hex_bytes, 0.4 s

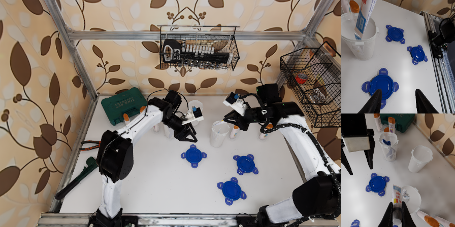R 230 625 475, -64 67 38, 50 -2 87, 12. L 95 702 435, 75 62 -23, -1 -34 -94, 47. Camera 887, -1 78 63, 100 1 0

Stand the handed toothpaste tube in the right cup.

8429AF7FF7DE60381DEC17A982584E92B75C477814
